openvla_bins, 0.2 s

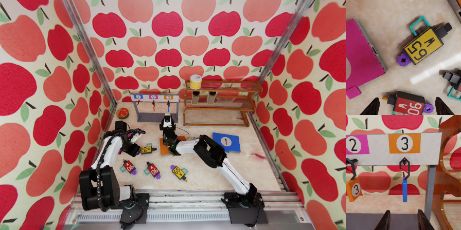R -32 10 938, 1 -85 53, 100 2 1, 35. L -240 211 850, 12 47 88, 87 37 -31, 69. Camera 889, 0 -64 -77

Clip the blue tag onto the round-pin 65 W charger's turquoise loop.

128 119 134 121 130 127 93 128 128 128 128 128 128 188
